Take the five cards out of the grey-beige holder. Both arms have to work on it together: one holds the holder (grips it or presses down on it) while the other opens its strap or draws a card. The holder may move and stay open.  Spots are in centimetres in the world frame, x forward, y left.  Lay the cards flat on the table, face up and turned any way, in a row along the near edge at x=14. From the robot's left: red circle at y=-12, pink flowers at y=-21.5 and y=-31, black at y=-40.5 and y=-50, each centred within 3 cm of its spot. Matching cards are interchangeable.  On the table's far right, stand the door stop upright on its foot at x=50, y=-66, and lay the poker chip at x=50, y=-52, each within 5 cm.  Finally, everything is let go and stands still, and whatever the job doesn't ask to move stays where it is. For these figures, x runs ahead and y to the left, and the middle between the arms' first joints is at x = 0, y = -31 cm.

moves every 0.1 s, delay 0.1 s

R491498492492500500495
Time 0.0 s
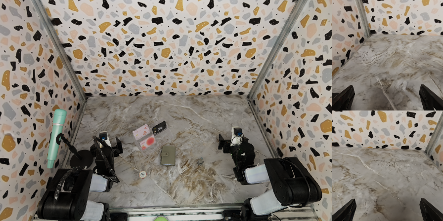C550 R582699379499525597600495503092 L424698369472526593596506527092

R481495484485500500495
R469491475475500500491
R464496469467501500493
R465514460456503498490
R469531451449504496493
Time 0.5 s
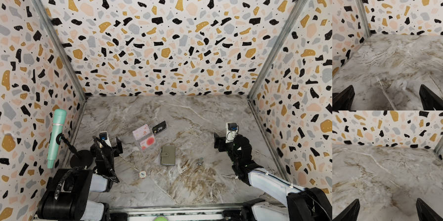C550 R569689374492538592600497509080 L424698369472526593596506527092

R472539445447505494489
R475536442449506493492
R476534443452506493490
R478530445455506494494
R482527452461506495493
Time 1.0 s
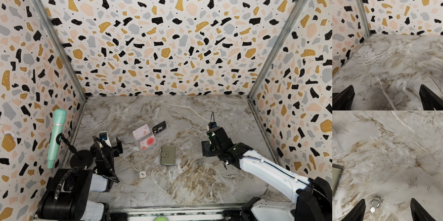C550 R551696359494582557599499513063 L424698369472526593596506527092

R485525457466505496495
R490522466473504498495
R494520474478503499500
R497511483485502499500
R498504489491501500500
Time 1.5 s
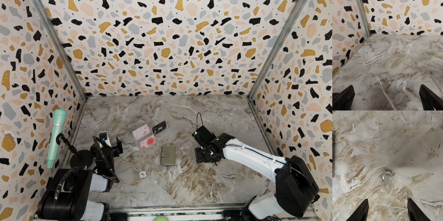C550 R546706348499597524599498510056 L424698369472526593596506527092

R499498494496501500500
R500497496
R501497497
R501497497
R500497498
